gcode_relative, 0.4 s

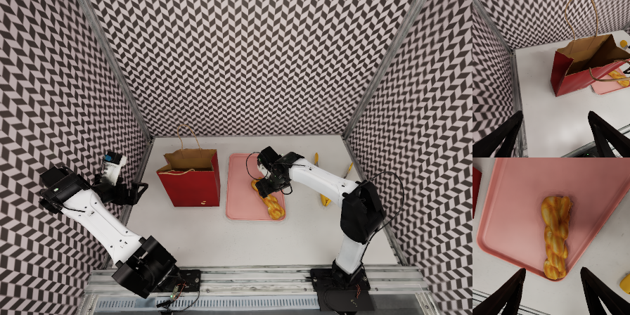R 316 -71 109, 18 11 -98, 45 -89 -1, 81. L 234 407 303, 72 -27 -64, -30 -95 6, 93. Camera -131 62 879, 63 1 -78, -1 -100 -1

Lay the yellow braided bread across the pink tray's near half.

T1 G91 G1 X0.0 Y-0.1 Z0.4 A0.3 B0.2 C0.3 S80.0
T2 G91 G1 X-0.2 Y-0.1 Z0.1 A0.0 B0.0 C-0.1 S93.6
